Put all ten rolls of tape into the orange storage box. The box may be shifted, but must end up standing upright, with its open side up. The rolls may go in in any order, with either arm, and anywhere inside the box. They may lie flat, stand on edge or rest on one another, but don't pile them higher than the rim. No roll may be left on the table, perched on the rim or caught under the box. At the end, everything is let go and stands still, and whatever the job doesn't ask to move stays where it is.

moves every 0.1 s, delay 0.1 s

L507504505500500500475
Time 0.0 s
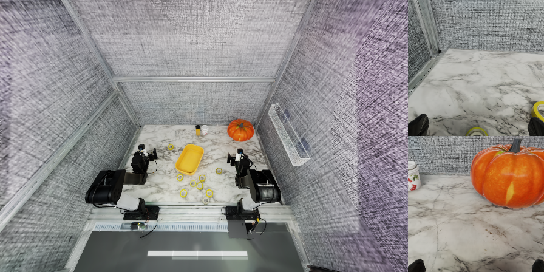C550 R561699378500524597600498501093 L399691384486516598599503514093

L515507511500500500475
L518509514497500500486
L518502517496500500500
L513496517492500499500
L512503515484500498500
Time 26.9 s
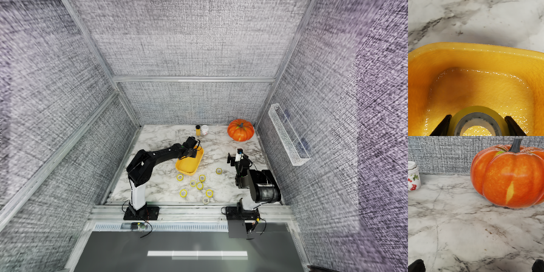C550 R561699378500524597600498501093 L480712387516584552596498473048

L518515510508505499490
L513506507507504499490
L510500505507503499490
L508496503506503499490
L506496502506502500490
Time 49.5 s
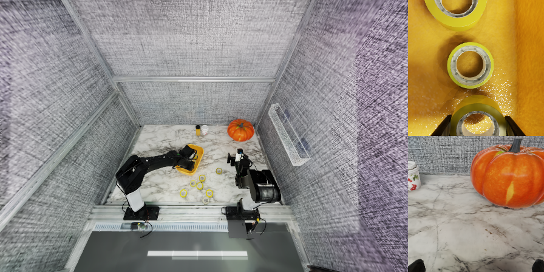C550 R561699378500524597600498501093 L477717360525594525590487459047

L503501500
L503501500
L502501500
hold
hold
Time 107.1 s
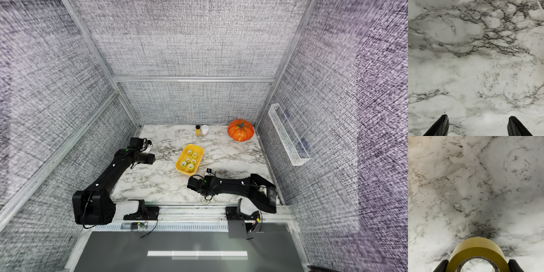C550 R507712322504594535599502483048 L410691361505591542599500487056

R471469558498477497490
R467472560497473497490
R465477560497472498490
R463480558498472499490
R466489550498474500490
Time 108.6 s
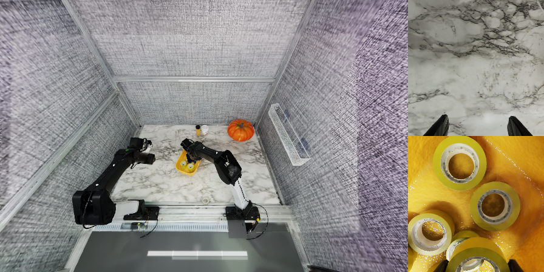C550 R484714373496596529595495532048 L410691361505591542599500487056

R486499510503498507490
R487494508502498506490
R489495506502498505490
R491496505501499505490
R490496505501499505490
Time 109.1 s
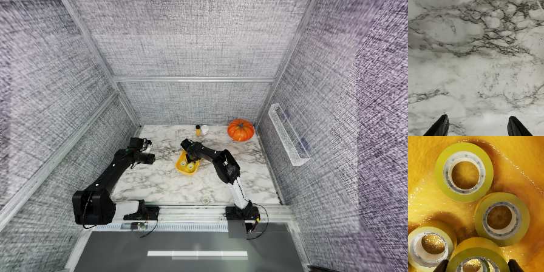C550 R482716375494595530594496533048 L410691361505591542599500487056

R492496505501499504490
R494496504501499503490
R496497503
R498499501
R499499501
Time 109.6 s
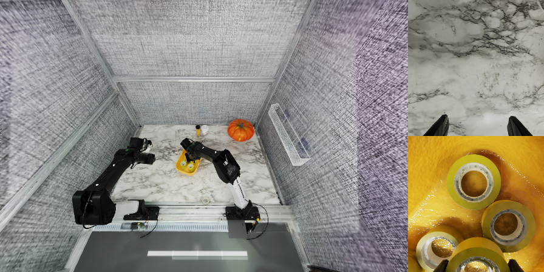C550 R480715376490595531594499534048 L410691361505591542599500487056

hold
hold
hold
R501502499
R501502499
R501501499499501499514
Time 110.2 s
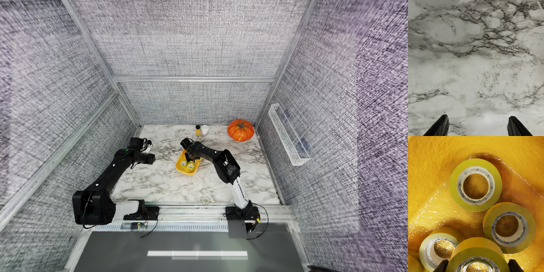C550 R480715376489594531594500534048 L410691361505591542599500487056

R501501499499501499509
R501501499500501499506
R502502498
R503502498
R503502498
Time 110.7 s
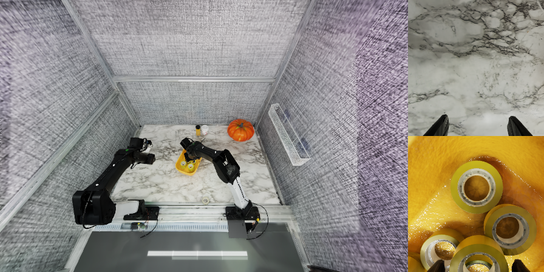C550 R479715376489594531594500534057 L410691361505591542599500487056

R503502498
R504482494501500500500
R505463489502500502500
R509446477502499502500
R512430467504498504500
R518438448503496504500
R523457433501494502500
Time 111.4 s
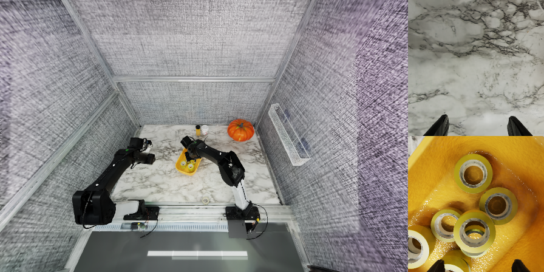C550 R482702370488594532594500535057 L410691361505591542599500487056

R528485423499493499500
R528501422499492498500
R528511422500492499500
R525512425501493502500
R521511430502494504500
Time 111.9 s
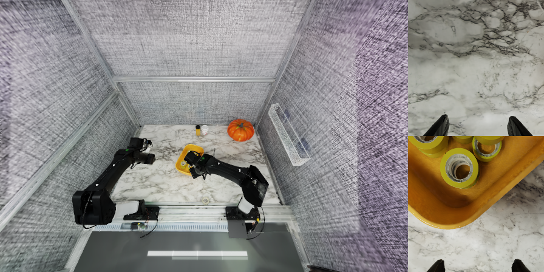C550 R494700337489596527588497547057 L410691361505591542599500487056

R519511434503495505500
R516511442503498505500
R516512447502500505500
R512512460502503505500
R511513468502504505500
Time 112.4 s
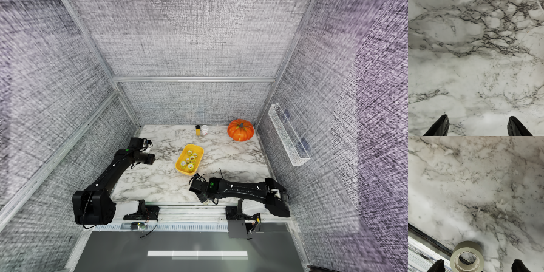C550 R503708309486596526582497557057 L410691361505591542599500487056

R507513480502505505500
R504512487502505505500
R499506495502505505500
R496500499502504505500
R495497502502503505500
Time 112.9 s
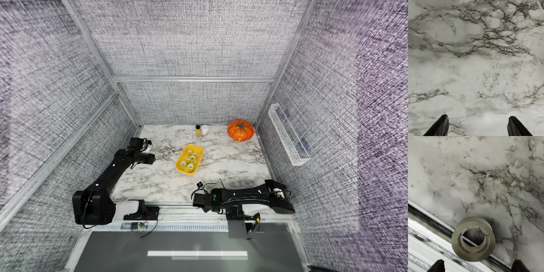C550 R507713301486595526583497555057 L410691361505591542599500487056

R497497502502502504500
R498497502502501503500
R499498501
R499498501
hold
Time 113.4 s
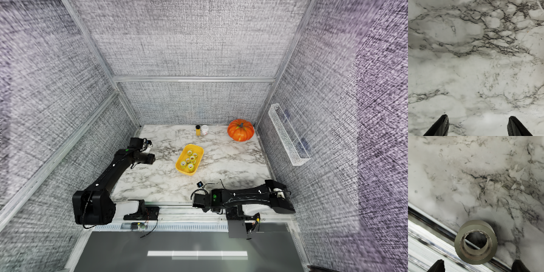C550 R506713301484595528585498553057 L410691361505591542599500487056

hold
hold
hold
hold
R497510502500500500511
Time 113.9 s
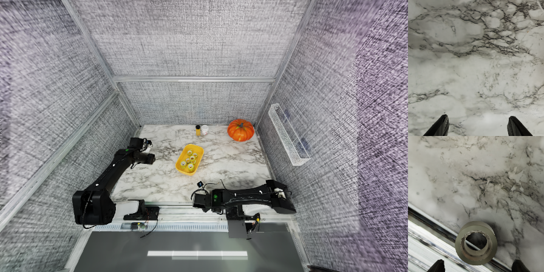C550 R506713302483594529585499553057 L410691361505591542599500487056

R495521504499500500511
R495526504499500499506
R494525503
R493516502
R493511501
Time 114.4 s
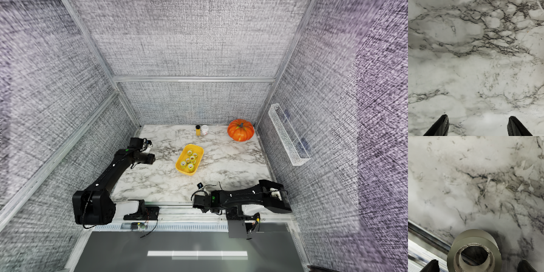C550 R505720302485594529585498553067 L410691361505591542599500487056

R495507501
R498505501
R500504501
R500504500
R501504500
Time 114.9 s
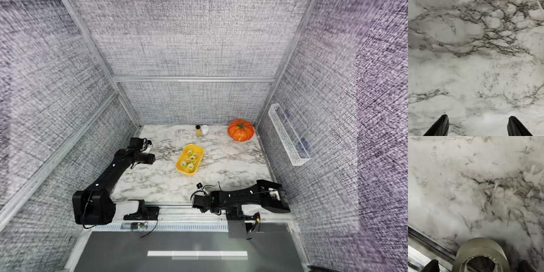C550 R504721302482594529585500553067 L410691361505591542599500487056

R501504500
R501503499
R501502499
R500501498
hold
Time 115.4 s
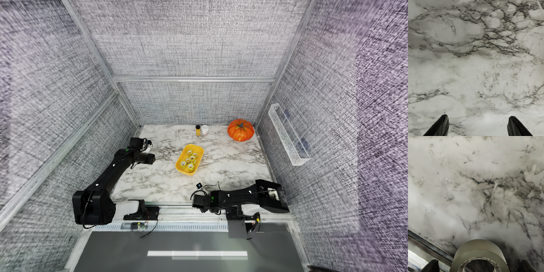C550 R504722303483594529585499553067 L410691361505591542599500487056

hold
hold
hold
hold
R500500500500500500466
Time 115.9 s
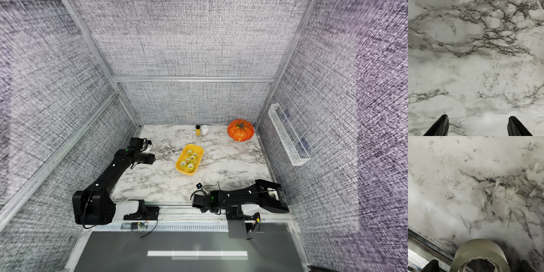C550 R504722302484595528584499553067 L410691361505591542599500487056

R500500500501500500466
R500500500501500500482
R500500500500500500488
R500500501501500500488
R500500501501500501488
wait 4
R499487504
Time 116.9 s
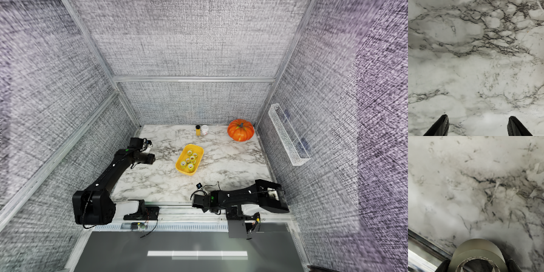C550 R504722302483594528585499553046 L410691361505591542599500487056

R498474508500500501490
R493462520
R487453531500500502490
R483457546
R483464554499496498490
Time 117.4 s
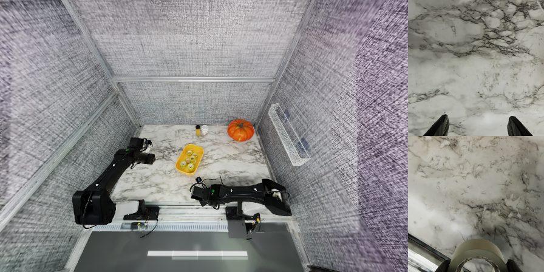C550 R501712311481593531587501550046 L410691361505591542599500487056

R481474562498495497490
R477480564498493496490
R474483566497492498490
R472482567497492499490
R472482567497492500490
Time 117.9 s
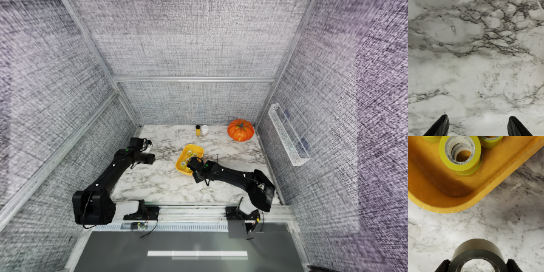C550 R494703340485594531588498547046 L410691361505591542599500487056

R472482567497493500490
R474485560497493500490
R477488554497494500490
R482493544496495499490
R485497538496495499490
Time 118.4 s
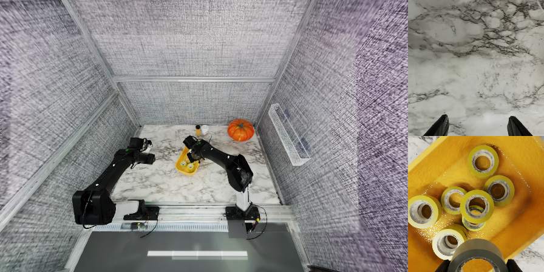C550 R484697369484594531587498549046 L410691361505591542599500487056

R488503532496496499490
R489507527496496500490
R490512523496497500490
R490514520496497501490
R491519518497498501490
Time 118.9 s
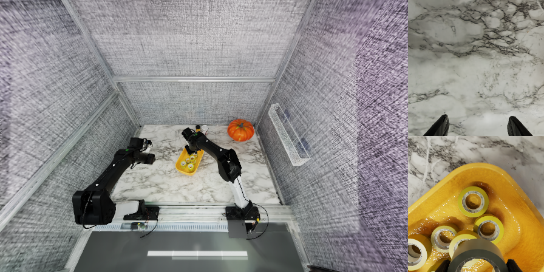C550 R480699383485594530586497550046 L410691361505591542599500487056

R491523517497498501490
R492528515498498502490
R490531514499498503490
R491528511500498504490
R492527507500498503490
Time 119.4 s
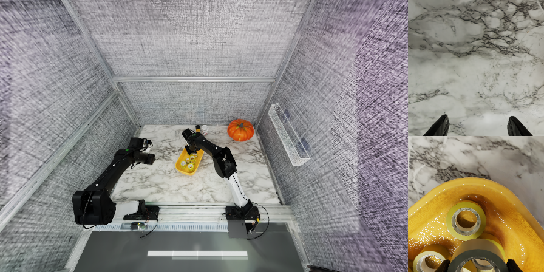C550 R479709388487595528586497551046 L410691361505591542599500487056

R493520504499498503490
R493512504499498503490
R494507503499499503490
R495505502499499503490
R496506502
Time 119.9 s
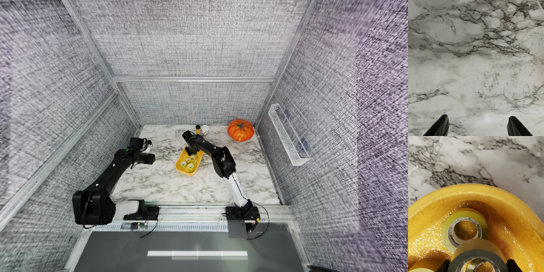C550 R478713389486595529586497551046 L410691361505591542599500487056

R496506501498499502490
R497506501
R498504500
R498500501
R498496502
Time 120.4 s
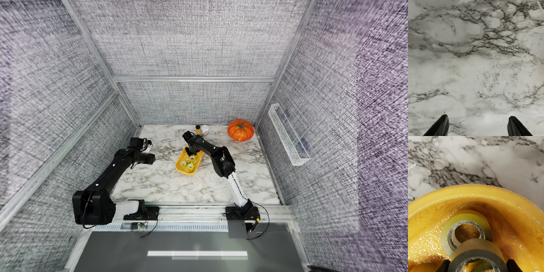C550 R478716389485595527586499552046 L410691361505591542599500487056

R498495502
R498495502
R499496502
R499498501
hold
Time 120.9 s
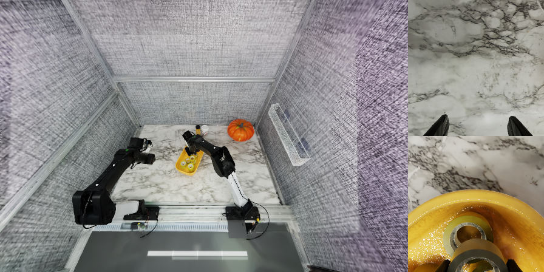C550 R477715390484595527585500552046 L410691361505591542599500487056

hold
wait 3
R501500500500500500514
R500500500500500500509
R500500499500500500506
hold
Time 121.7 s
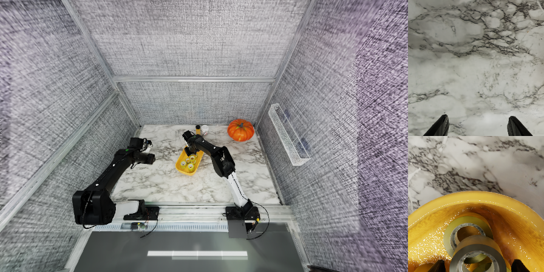C550 R477715390484595528585500552056 L410691361505591542599500487056

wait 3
R502483499501500501500
R503466499503500502500
R514451492503500502500
R524438486504501503500
R540440477503502503500
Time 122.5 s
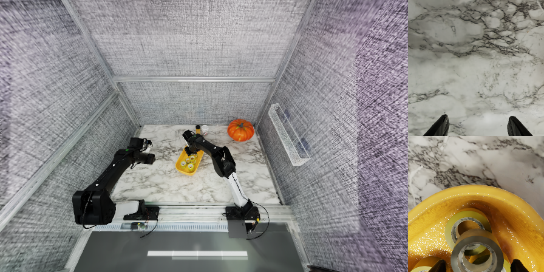C550 R478710389483595528585500552055 L410691361505591542599500487056

R552454469501504501500
R559475464499504499500
R559488463498504498500
R555492464498503499500
R551489468
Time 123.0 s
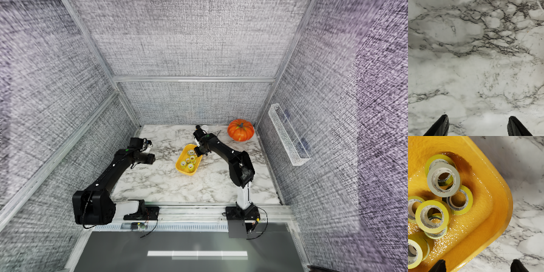C550 R500697376486595529588499547055 L410691361505591542599500487056

R543488474501501501500
R537489477
R527492482
R521495483
R512495489
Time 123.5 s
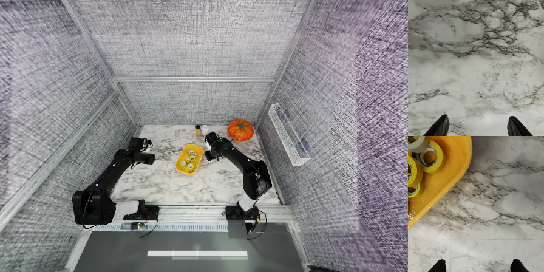C550 R516694367487595529590499544055 L410691361505591542599500487056

R506496492
R503497494
R502498494
R502498494
R503498494
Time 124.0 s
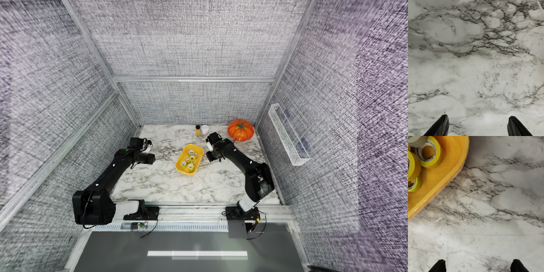C550 R518694366486595529589499545055 L410691361505591542599500487056

R502498495
R502498497
R501499498
hold
R501501499
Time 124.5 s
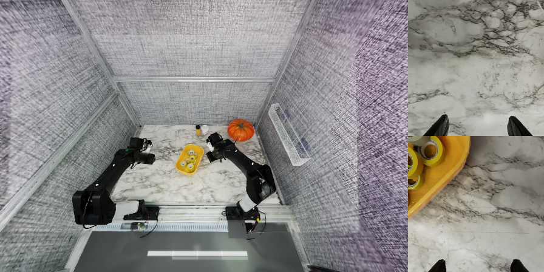C550 R518693365485594530589500545055 L410691361505591542599500487056

hold
hold
hold
hold
hold
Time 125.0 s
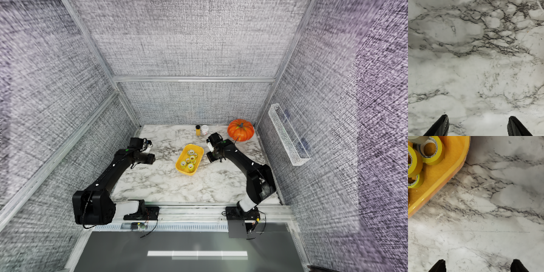C550 R518693365486595529589500545055 L410691361505591542599500487056

hold
hold
hold
hold
hold
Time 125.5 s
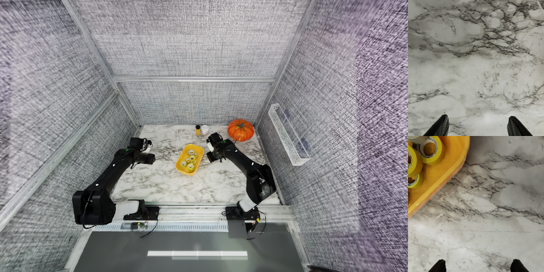C550 R518693365486595529589500545055 L410691361505591542599500487056

hold
hold
hold
hold
hold
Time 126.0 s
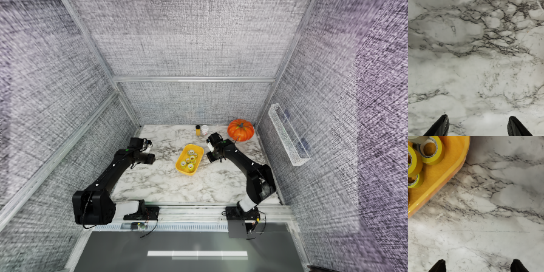C550 R518693365486595529589500545055 L410691361505591542599500487056

done
